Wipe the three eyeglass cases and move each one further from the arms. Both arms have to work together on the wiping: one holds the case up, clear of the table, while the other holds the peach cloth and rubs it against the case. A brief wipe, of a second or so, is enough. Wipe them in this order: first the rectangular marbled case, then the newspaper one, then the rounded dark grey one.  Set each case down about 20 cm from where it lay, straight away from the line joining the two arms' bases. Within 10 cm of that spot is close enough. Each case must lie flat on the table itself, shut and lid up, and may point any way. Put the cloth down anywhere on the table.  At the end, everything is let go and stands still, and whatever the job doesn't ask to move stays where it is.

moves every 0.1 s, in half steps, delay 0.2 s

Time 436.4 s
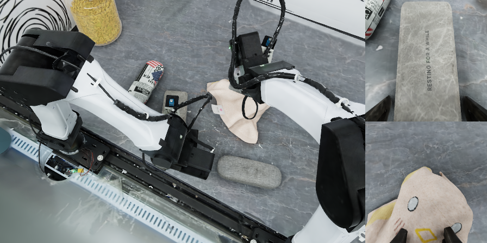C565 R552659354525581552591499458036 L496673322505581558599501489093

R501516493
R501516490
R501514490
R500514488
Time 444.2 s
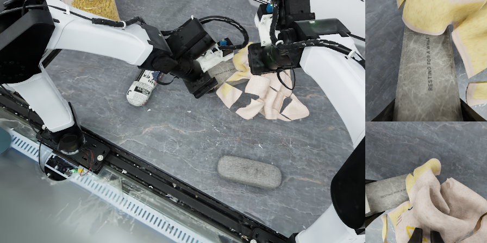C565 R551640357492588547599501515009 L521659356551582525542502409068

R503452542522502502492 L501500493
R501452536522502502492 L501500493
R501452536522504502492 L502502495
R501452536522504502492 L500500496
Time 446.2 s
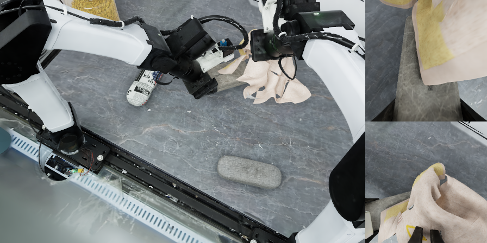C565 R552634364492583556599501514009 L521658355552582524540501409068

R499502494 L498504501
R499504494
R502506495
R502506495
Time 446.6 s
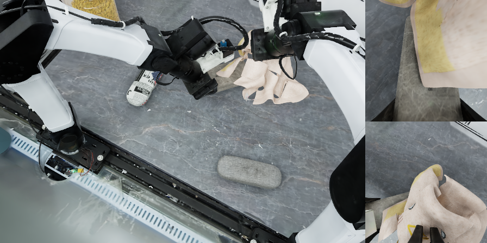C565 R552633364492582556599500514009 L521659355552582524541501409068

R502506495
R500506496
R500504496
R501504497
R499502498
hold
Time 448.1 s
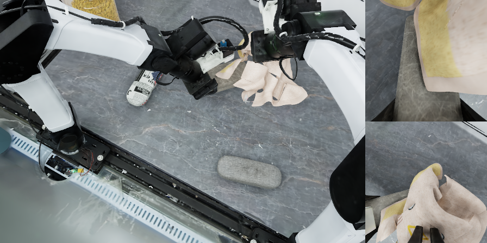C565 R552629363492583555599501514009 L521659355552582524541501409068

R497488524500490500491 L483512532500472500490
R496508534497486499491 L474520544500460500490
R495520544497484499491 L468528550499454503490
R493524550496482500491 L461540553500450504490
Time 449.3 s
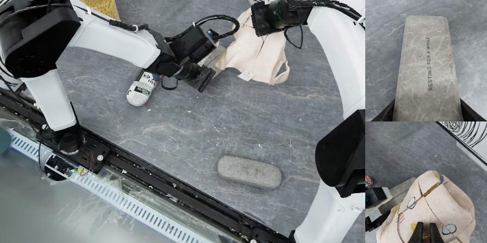C565 R549623375484581556595498530009 L516667367537581544577499436068

R487518523497492504491 L479532507501486506490
R487520521497492504491 L480534504501490506490
R486522519497492504491 L477538504500492509490
R487520518496492502491 L475536500500494509490
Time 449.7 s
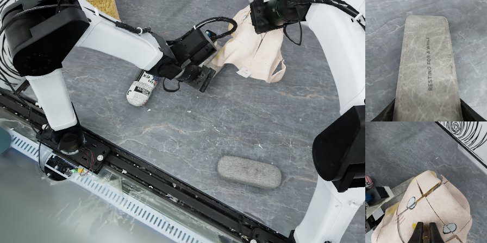C565 R548622376483581556595498531009 L517669368537581546580498440068

R489520517498494501491 L474532498500494512490
R490520515 L471532498498494513490
R492520514 L471530498498494513490
R493520513 L471530498498494513490
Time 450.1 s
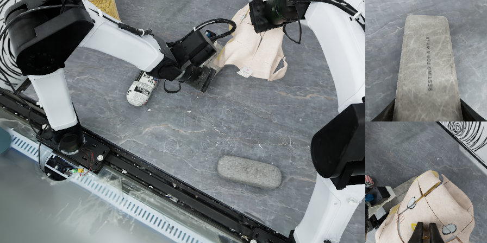C565 R548623377482581556595498533009 L517670369538580547580497440068

R493520513 L470530496499496514490
R493518513 L470530496498496513490
R494512510 L472528495496496514490
R498500508 L474526494496498514490
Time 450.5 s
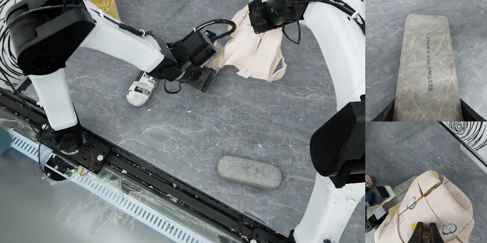C565 R547626378482582554594499533009 L517670369538579549581498441068

R498492505 L474524494496498514490
R498490505 L474524494496498514490
R499496503 L477520495495498512490
L478518494497498511490
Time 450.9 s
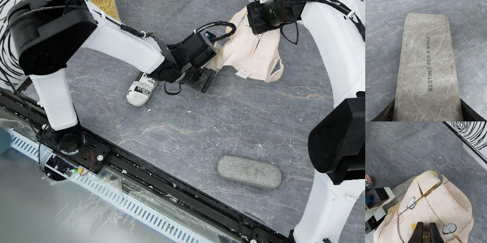C565 R547625378481582554594499534009 L517671369537579549581498441068

L479514495496498509490
L484510495497500506490
L491506496
L495504496
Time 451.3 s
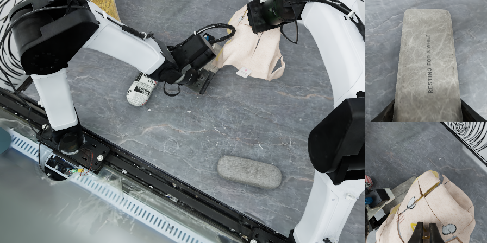C565 R547625379481581555594499534009 L515672369534580549581501442068

hold
L504496498
L507496501
L507496501
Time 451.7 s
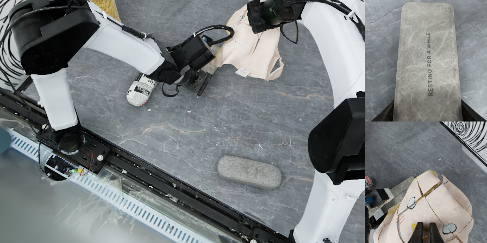C565 R547625379481581555594499534009 L514673368532582548582502442068

L507494501
L507494501
L506496499
L506496499
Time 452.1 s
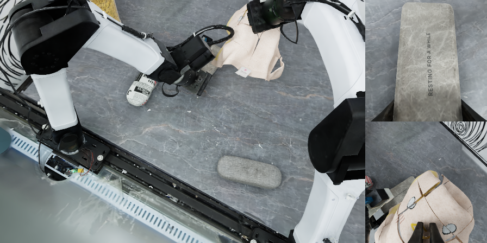C565 R547625379481581555594499534009 L514673368532582548582502442068

L506494499
L506496499501502497520
L506496499501502497520
L507494501501502497518
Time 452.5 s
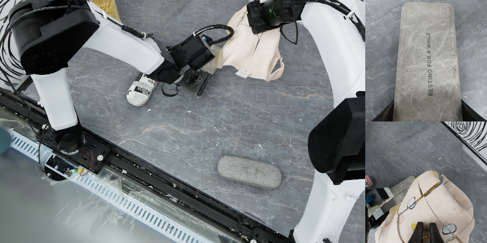C565 R547626378481581555594499534009 L512674368531583547582502442078

L519486506503502494500
L520486503503502494500
L518486504503502494500
R496498505501498502491 L519460506503502494500
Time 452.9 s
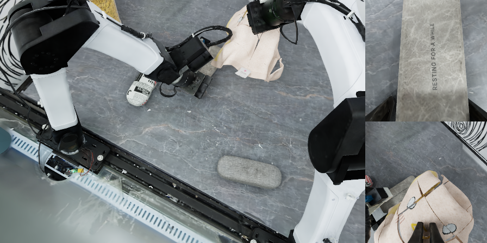C565 R547626378481581555594499534009 L511675368530584546582503442087

R490498510501496502491 L517434506503500494500
R484498513501492502491 L505412502503498494500
R480496518503490501491 L497394499506496490500
R477504517500490500491 L472406490506492490500
R475512513497490499491 L454426482505490493500
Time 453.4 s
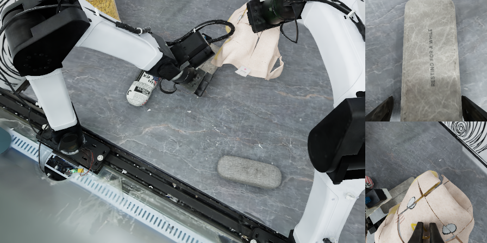C565 R546623380479580557593499536009 L511666367530584546581503442087

R472516511496488500491 L435450474503490496500
R468516508496488500491 L422470470502488499500
R467514507496488500491 L419480469503486501500
R467514507496488500491 L421480473504486498500
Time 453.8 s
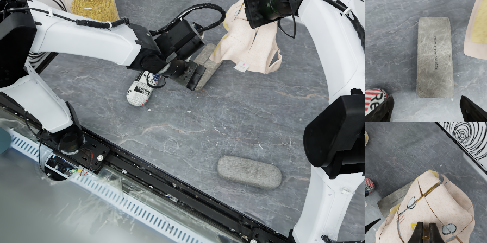C565 R544623382478579557592498539009 L503659363531583546582501443087

R466514505496486500491 L424480473505486497500
R468514504496488500491 L423480476505486497500
R469516501494488501491 L423480476505486497500
R467516502494488501491 L422482474505486497500
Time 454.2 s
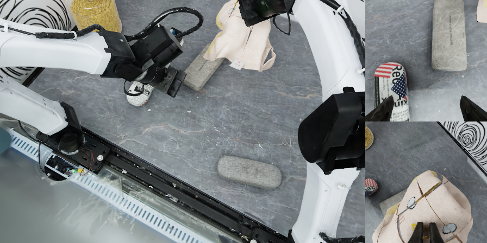C565 R540623384475579556590498544009 L489656357529583547584501446087

R469516501496488500491 L425484475505486497500
R470516500496488500491 L434488479504486500500
R474518498494490501491 L443490483504486500500
R479516500494492501491 L459494493503488501500
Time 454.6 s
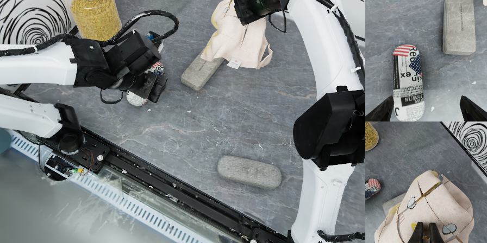C565 R537623384472579555588497548009 L478654352529583549586500449087

R481518499494494501491 L465496494504490500500
R480516497496494500491 L470494499504490500500
R480516497496494500491 L471494498504490500500
R480516497496494500491 L475492500505490497500
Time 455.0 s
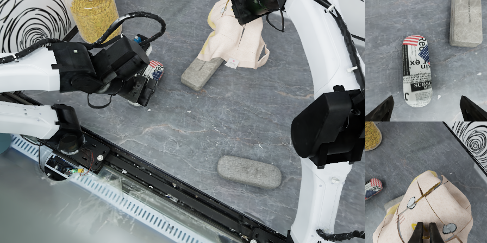C565 R536623385471579555587498549009 L473654350527583549587501450087

R483516498496494500491 L477492499505492497500
R484516500496494500491 L477494499505492497500
R484516500496494500491 L479492500505492497500
R484516500494494501491 L482494501506492499500
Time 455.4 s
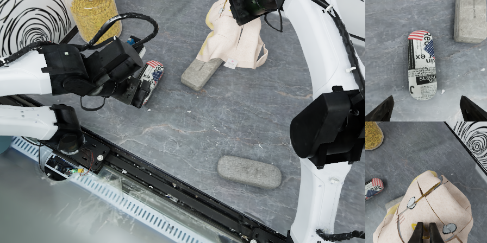C565 R535623384471579555587497550009 L470653348527583549587501451087

R484516500494494501491 L488494502506492499500
R484516500494496501491 L491496505505492497500
R486518496494496501491 L493494508505492497500
R487518498494496501491 L496492509507492496500
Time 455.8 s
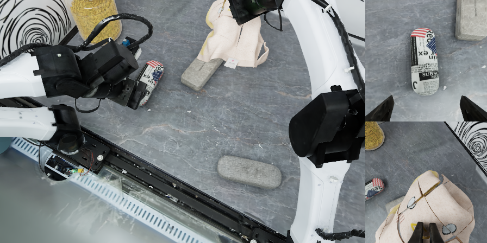C565 R534623385470578554586497551009 L468653347526583549588501452087

R489516497 L499492510507492496500
R493512499 L499492510506492494500
R497504499 L500492509506494494500
L501494506504496495500
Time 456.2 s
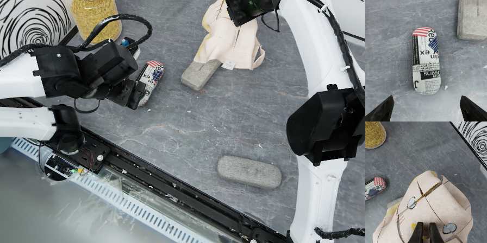C565 R533626384469580552585499552009 L468653348525583550588502453087

R500494500 L503496505
L504496503
L505498502
L504498500
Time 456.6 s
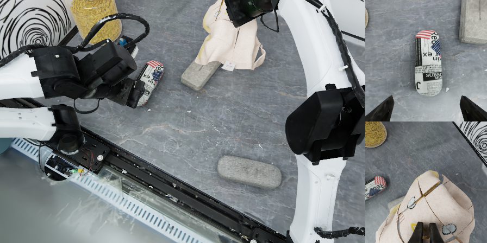C565 R533625384469580552585499552009 L467653348525582552589501455087

L504498500
hold
hold
hold
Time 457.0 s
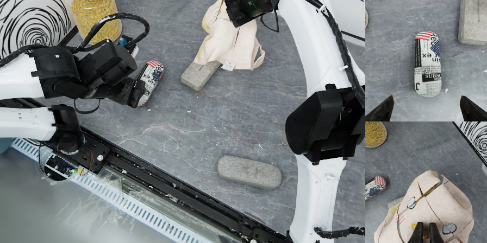C565 R533625384469580552585499552009 L468652349526581552589501455087

hold
hold
hold
L507518512
L515536524
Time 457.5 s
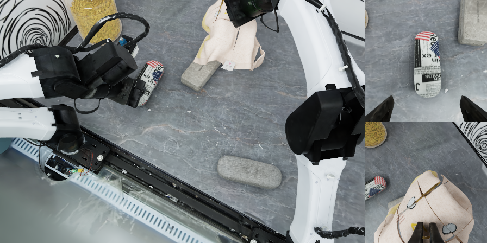C565 R533625384469580552585499552009 L468652349526581553589501455087

L519556526
L522562524497500499500
L525554516
L526542513502502492500
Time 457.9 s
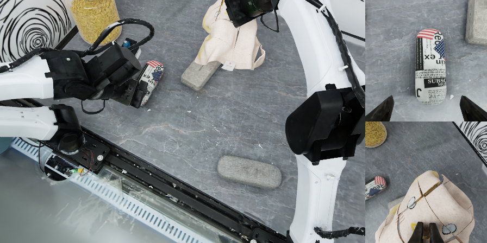C565 R533625384469580552585499552009 L468661352521583552590504457087

L521532509503504489500
L518518508502504492500
L516514507502502492500
L514514504501502493500
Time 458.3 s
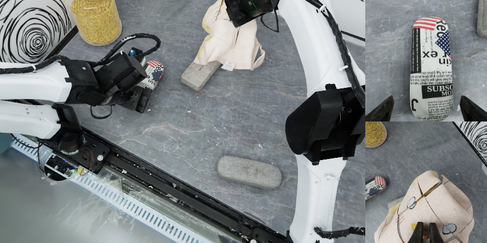C565 R533625384469580552585499552009 L469668352522583552590504457087

L507520501
L504520500
L505518502
L505518502
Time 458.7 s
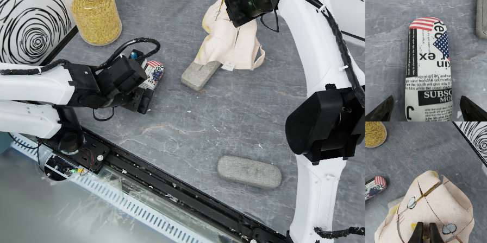C565 R533625384469580552585499552009 L470671353523582553590503457087

L505516502
L504512500
L504506500
L504502500
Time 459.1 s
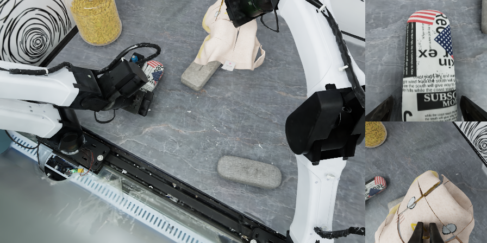C565 R533625384469580551585499552009 L470673353524581553590502457087

L502504499
L501504497
L501506497
L499506498
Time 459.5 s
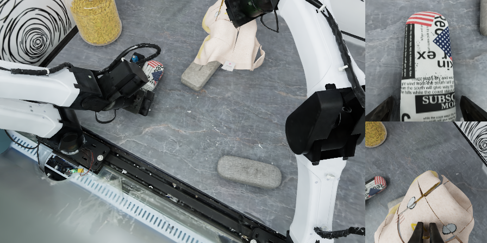C565 R533626384469580551585499552009 L471673353524581553590501457087

L499504498
hold
hold
hold
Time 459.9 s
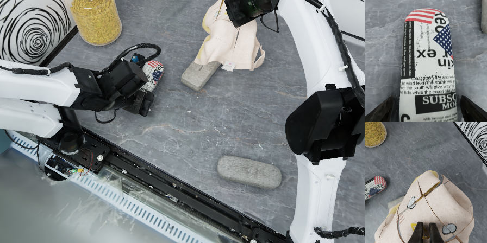C565 R533626384469580551585499552009 L471674353525582552590501456087

hold
L500500500501500502460
L500500500501500502460
L500498500500500500460
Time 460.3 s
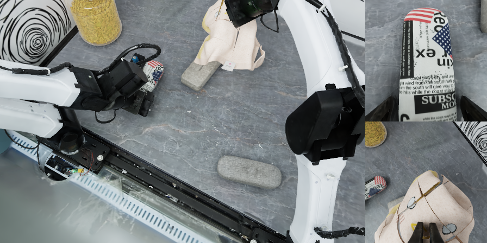C565 R533626384469580551585499552009 L471674353525582552590501456064

L499498503500500500460
L498498501501500502460
L500498500501500502460
hold
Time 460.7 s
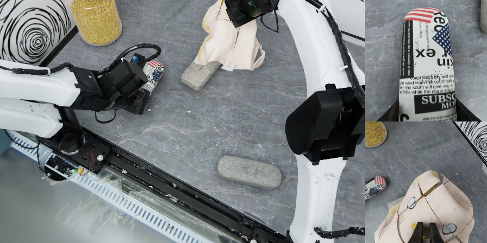C565 R533626384469580551585499552009 L471674353525582552590501456060

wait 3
L502472504500506500490
L503444505500512500490
L522424511500528500490
L539420517501538497490
L556442519498550501490
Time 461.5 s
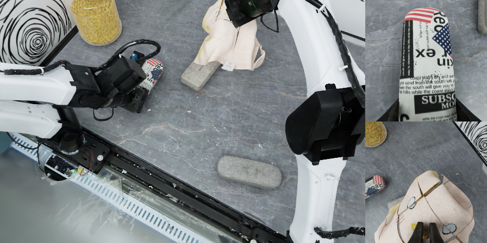C565 R533626384469580551585499552009 L472666355528581552587501451060

L568460520496556502490
L581474524496558500490
L593476529500560496490
L602472535503560489490
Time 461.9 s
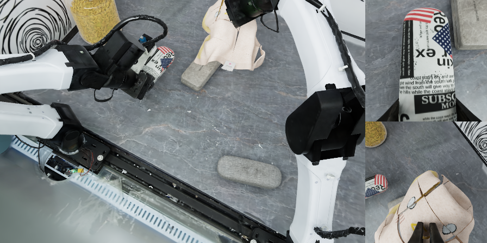C565 R533626384469580551585499552009 L477662358532585543577503436060

L610466542506560483490
L613466547507560480490
L612468546507560480490
L611470544507560480490
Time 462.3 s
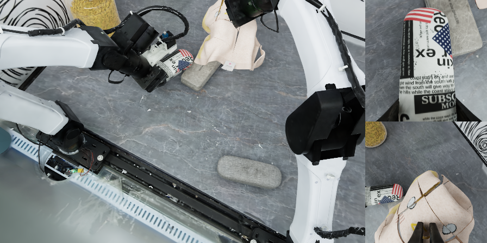C565 R533626384469580551585499552009 L488662364539587531558502419060

L608470543506560481490
R505528488495500498491 L582472528506544481490
R509554475490500499491 L554474511505530484490
R509554475490500499492 L530478497503518485490
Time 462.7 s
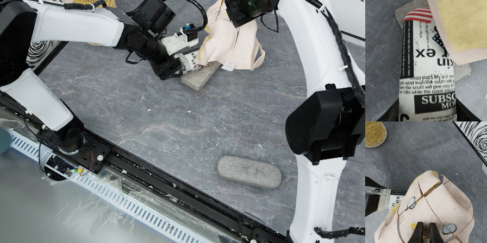C565 R533626384469580551585500552009 L501662372547586520537501407060

R514534463 L524480498501512486490
R520512453502500499492 L522480499501508486490
R519496460 L523480501501508486490
R516480475509500500492 L520482503502506487490
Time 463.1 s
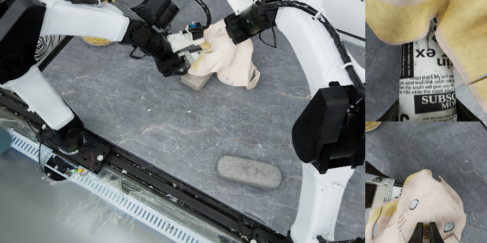C565 R534637373470585543585503553009 L503661371550585517532501405060

R514486483510500501491 L516484505501504490490
R509504495 L513486507503502494490
R502506520 L507490505
R492502557 L506492506
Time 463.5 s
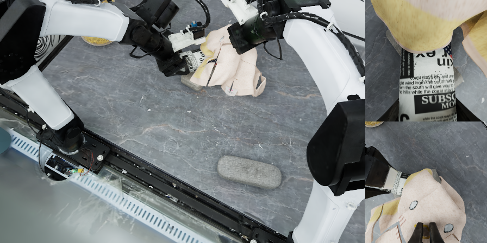C565 R535634370470583547585501553009 L505660371554583516530499404060

R484506579 L502494504
R486528574493502499491
R491552550483502498491
R502558504480502497491
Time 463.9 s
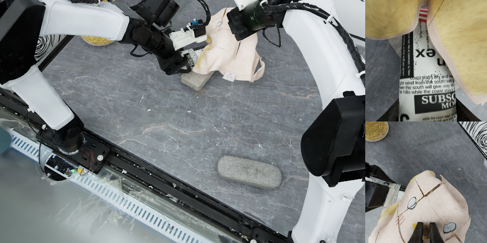C565 R533628383469578554585498553009 L505659371555582517529500404060

R509550475480502497491
R519544439483502498491
R524520423490502499491
R527500426
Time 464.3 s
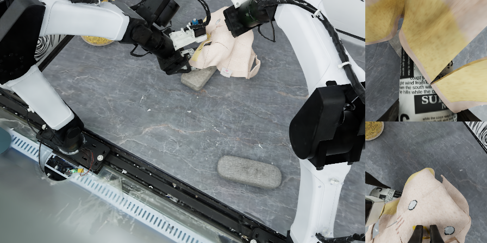C565 R533635381469582548585500553009 L505659371554583516529500404060

R523496442 L506494506
R510502490 L505496504
R503510521
R495510544
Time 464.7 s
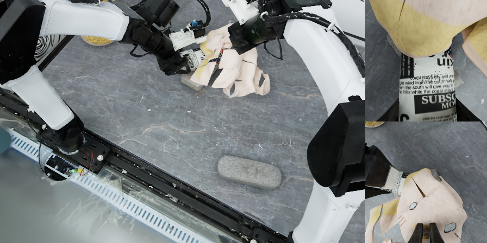C565 R535633370470583547585501553009 L505659371554582517529500404060

R493516554
R494532547490500499491
R499546530486502499491
R500546521485502497491
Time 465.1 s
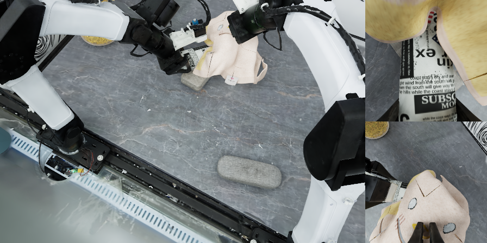C565 R534629378469579552585498553009 L505659371555582517529501404060

R501542515486502499491
R501538518487502498491
R498538517487502498491
R498542517487502498491
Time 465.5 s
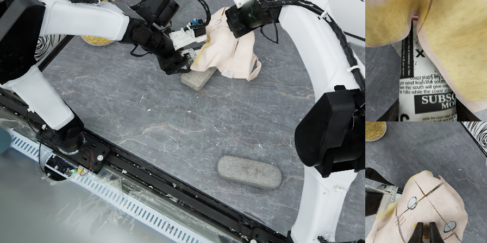C565 R533629382469580552585499553009 L505659372554582518530501405060

R499544514487502498491
R499546507486502499491
R500546504486502499491
R501544502487502498491
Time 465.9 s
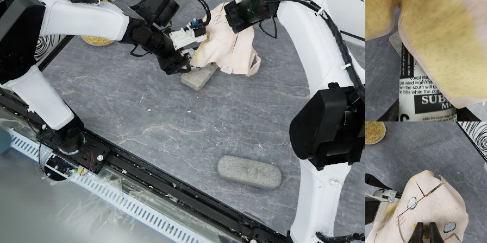C565 R533629384469580552585499553009 L505659372554582518530501405060

R500544500487502498491
R501544502487502498491
R501542502487502498491
R500540500487502498491
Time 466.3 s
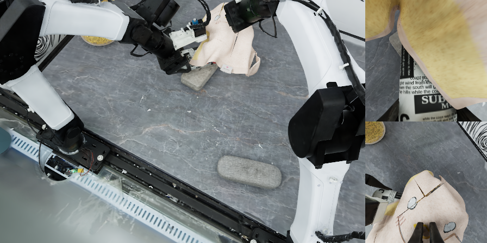C565 R533630384469580551585499553009 L505659372554582518530501405060

R501526497492502498491
R500510496
hold
hold
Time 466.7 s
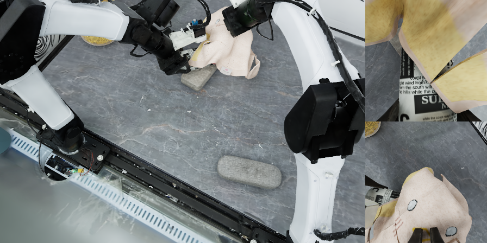C565 R533635384470583547585501552009 L505659371554583517530500405060

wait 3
R501468497505500502491
R500436500511500503491
R500422500514500504491
R501430502514500504491 L488496527499494498490
R500454500511500503491 L475496555499488498490
